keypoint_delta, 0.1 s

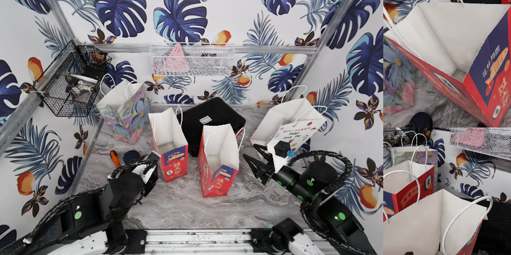R 201 479 284, -65 11 75, 75 -6 66, 50. L -136 537 270, 23 41 88, 81 42 -40, 51. Camera 808, 1 78 63, 100 -2 0

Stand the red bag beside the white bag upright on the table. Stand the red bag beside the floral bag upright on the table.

R500500500503499503497499497 L558462519511455515503489501
